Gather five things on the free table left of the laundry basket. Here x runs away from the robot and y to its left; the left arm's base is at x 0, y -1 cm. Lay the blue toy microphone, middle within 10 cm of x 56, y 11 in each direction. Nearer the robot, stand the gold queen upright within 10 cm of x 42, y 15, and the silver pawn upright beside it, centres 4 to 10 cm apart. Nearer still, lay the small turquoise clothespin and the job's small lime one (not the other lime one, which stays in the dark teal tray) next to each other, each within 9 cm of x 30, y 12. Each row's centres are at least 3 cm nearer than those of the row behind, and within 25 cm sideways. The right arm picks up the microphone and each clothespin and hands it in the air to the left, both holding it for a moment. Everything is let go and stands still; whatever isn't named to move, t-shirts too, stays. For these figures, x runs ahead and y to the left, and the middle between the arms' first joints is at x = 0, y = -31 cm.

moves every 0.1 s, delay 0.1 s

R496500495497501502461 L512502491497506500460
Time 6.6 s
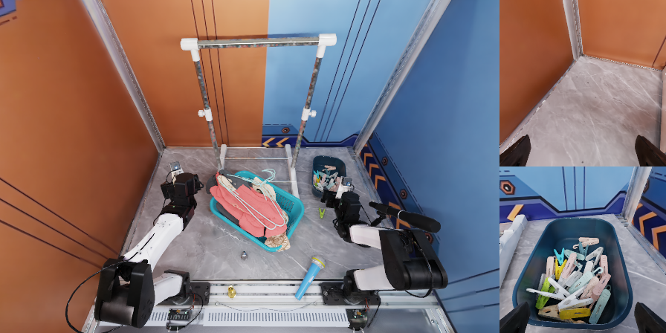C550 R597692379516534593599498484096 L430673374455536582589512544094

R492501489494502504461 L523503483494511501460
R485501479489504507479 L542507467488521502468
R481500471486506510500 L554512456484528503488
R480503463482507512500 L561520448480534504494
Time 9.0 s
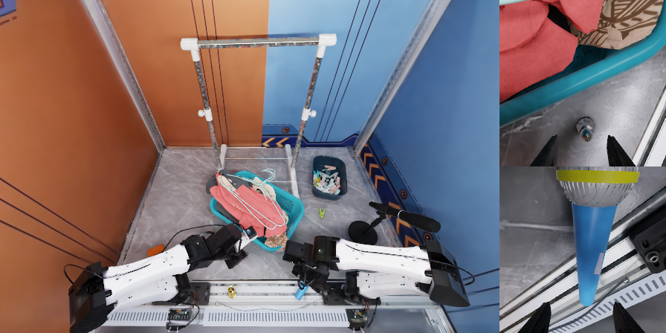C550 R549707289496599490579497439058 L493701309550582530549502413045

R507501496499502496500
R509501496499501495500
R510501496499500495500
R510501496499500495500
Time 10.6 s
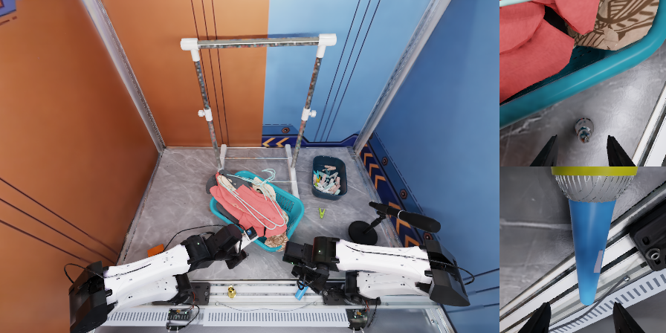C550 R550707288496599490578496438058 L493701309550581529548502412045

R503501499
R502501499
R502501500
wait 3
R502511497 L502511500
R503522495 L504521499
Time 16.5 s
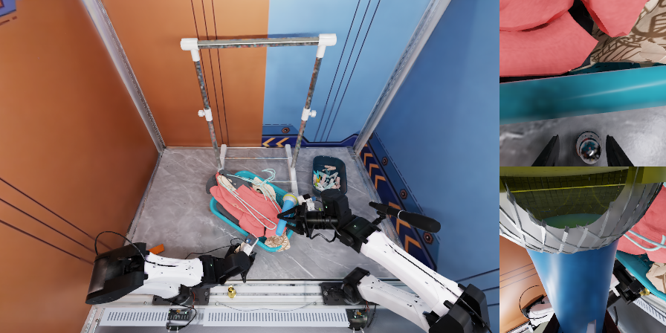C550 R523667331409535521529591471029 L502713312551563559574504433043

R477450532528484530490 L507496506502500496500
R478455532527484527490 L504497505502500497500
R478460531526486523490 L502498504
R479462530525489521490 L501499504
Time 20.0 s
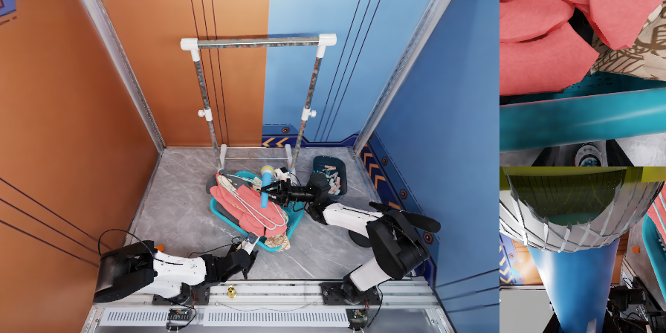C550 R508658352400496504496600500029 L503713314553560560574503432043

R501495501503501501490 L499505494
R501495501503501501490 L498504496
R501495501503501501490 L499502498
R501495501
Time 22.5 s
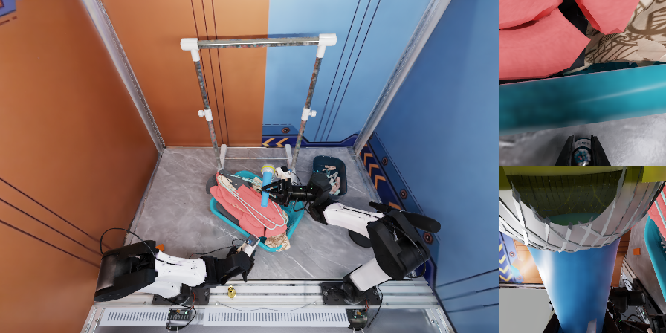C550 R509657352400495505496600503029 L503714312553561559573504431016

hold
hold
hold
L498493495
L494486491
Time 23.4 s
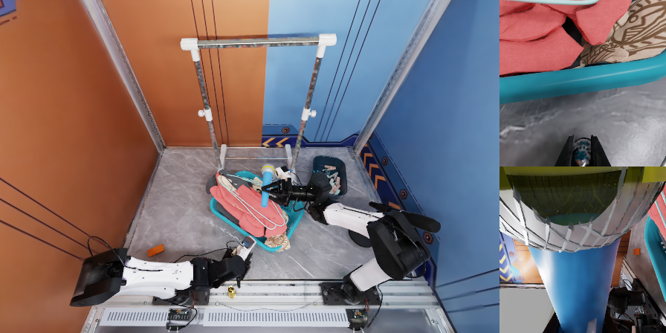C550 R509657352400495505496600503029 L499706307556558559572501430016

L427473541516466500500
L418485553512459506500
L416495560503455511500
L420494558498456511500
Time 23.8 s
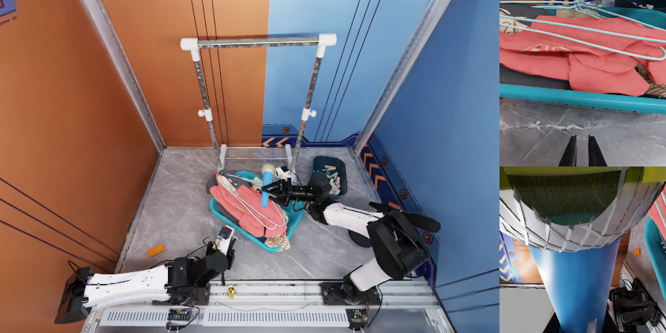C550 R509657352400495505496600503029 L482696320537547580590503457012

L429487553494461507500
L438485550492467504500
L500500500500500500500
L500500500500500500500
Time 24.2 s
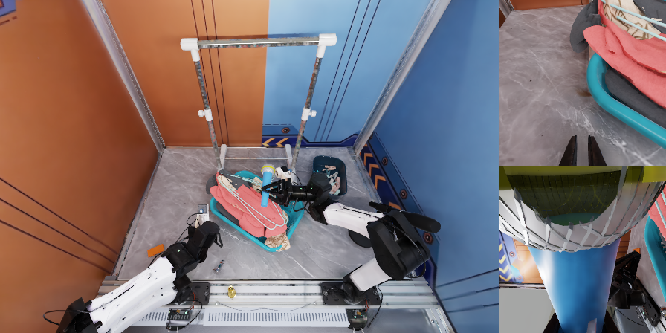C550 R509657352400495505496600503029 L459694338491554584599510504012

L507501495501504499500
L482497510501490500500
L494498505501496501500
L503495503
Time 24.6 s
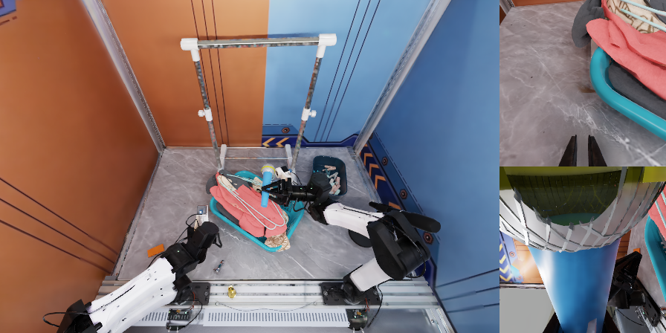C550 R509657352400495505496600503029 L459696337493554584599510501012

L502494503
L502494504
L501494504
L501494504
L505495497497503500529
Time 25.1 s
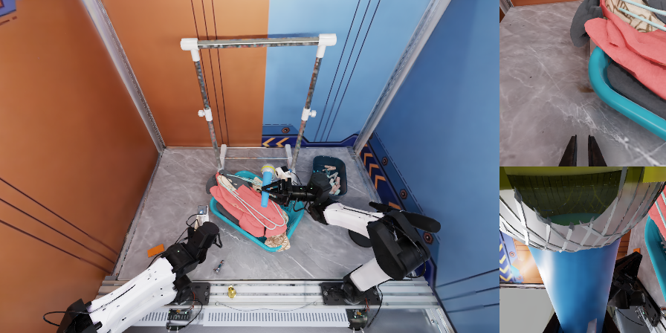C550 R509657352400495505496600503029 L459696336494554584599510501012

L509495490493507501529
L517496474483515503516
L523499461474521504500
L525506448466525506500
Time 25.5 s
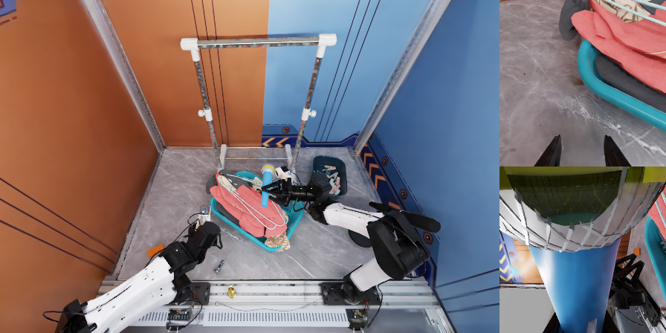C550 R509657352400495505496600503029 L462694332500562579599511491039

L524514440460527509500
L522525435457527511500
L520529434456526511500
L515535443463521509500
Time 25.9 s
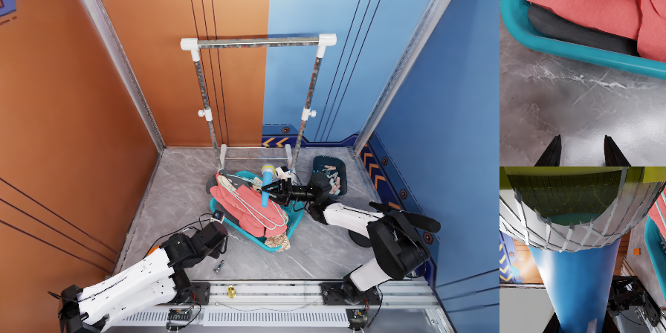C550 R509657352400495505496600503029 L470694315513586549591509460039

L512537454470517507500
L508533470481511503500
L504531483489507501500
L503520492496504499500
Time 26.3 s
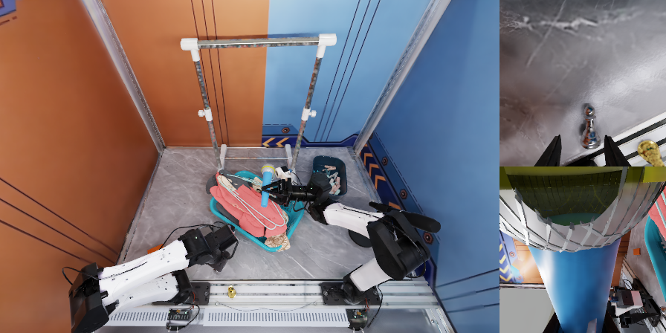C550 R509657352400495505496600503029 L472704303510598519584503446039

L505511498499503498500
L505505501
L504504501
L502504500
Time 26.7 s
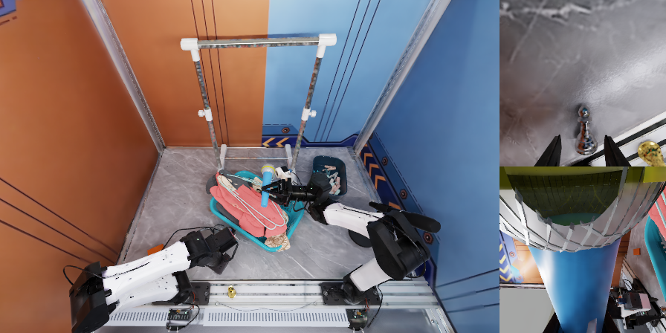C550 R509657352400495505496600503029 L473706301512598517583500444039

L501504500
L500504500
L500504500
L500504500
L500504500
L500504500
L500504500
L500504500
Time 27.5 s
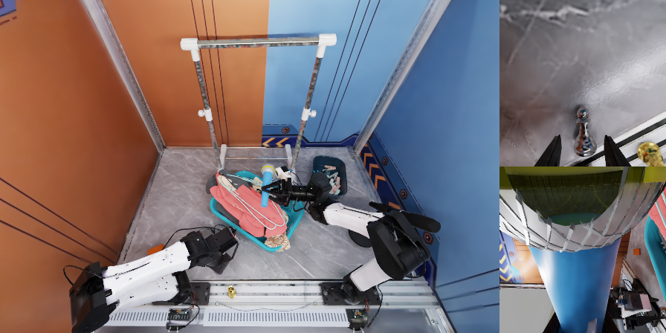C550 R509657352400495505496600503029 L473707301512598517583500444039

L500502500
hold
hold
hold
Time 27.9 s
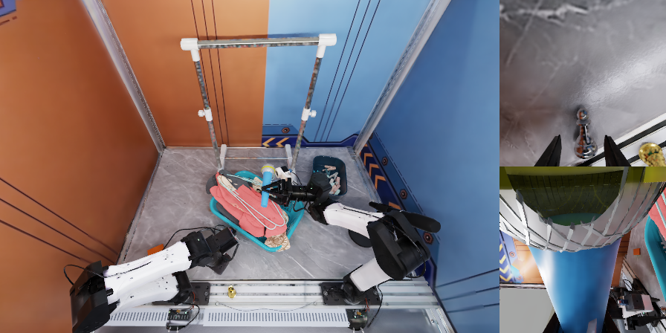C550 R509657352400495505496600503029 L473707301512598517582500443039

L500509500500496501494
L501518500500493501494
L501523500500493501500
L502522502501493499500
L503516505503494498500
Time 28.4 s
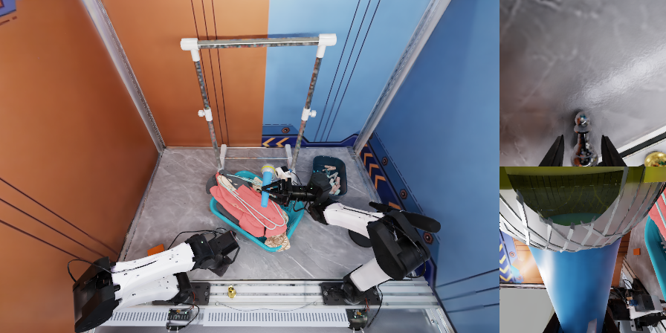C550 R509657352400495505496600503029 L473713300509599515584501445034

L505510506504496497500
L505506506503497498500
L503505506503498499500
L501503505502498500500
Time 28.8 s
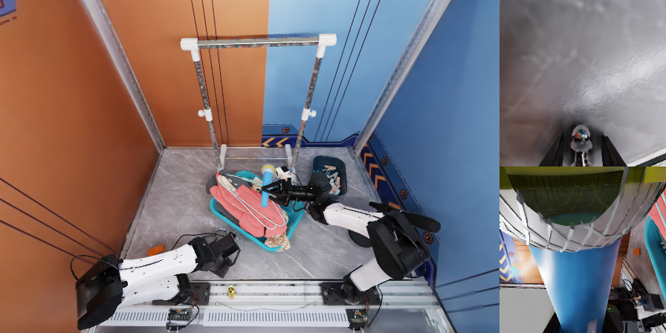C550 R509657352400495505496600503029 L474717300510598515585499447034

L500502504502498500500
L499501503
L499501503
L499501503
L499501503
L499501503
L499501503
L499500503502498501492
L499499503502498501492
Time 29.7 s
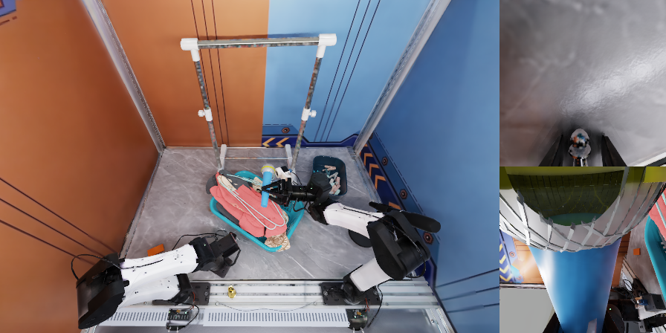C550 R509657352400495505496600503029 L474717301511598516585499447033

L499499503502498500486
L499499503502498501490
L499499503502498501494
L499499503
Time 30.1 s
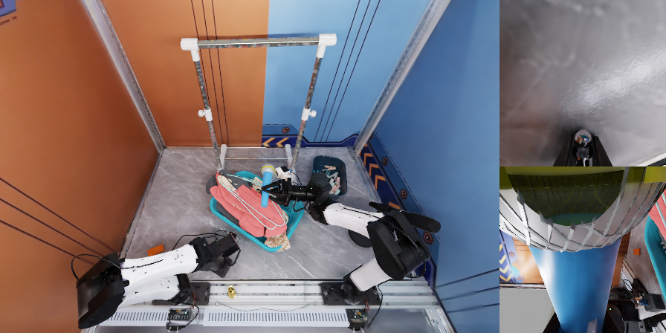C550 R509657352400495505496600503029 L474717301511598516585499447018

L499499503
L499499503
L499499503501498501492
L499499502501499500492
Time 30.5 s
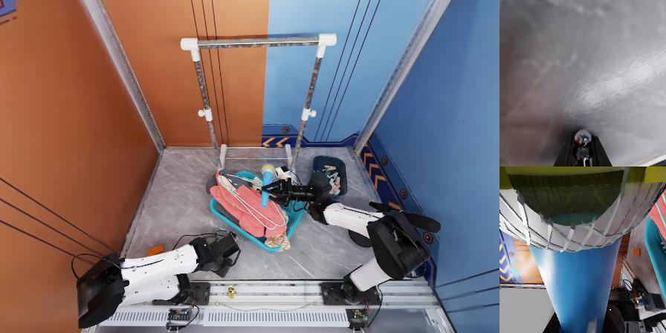C550 R509657352400495505496600503029 L474717301510598517586500448017

L499499502501499500493
L499499502501499500493
L499499502501499500493
L500499501501500500484
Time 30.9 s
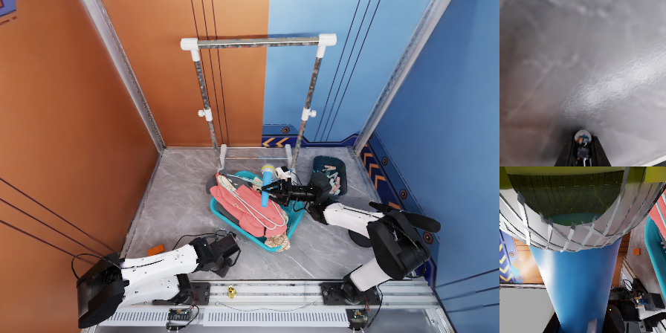C550 R509657352400495505496600503029 L474717301510598517586500449016

L500499501
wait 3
L500498501
L500496501
L500494500
L500492500
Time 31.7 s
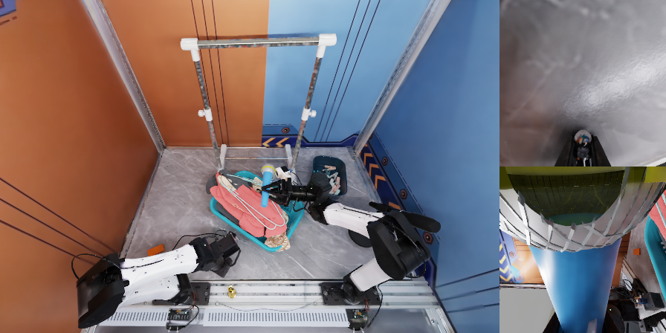C550 R509657352400495505496600503029 L474717301510598518586501449016

L501493500
L501494501
L502494501
L503495501
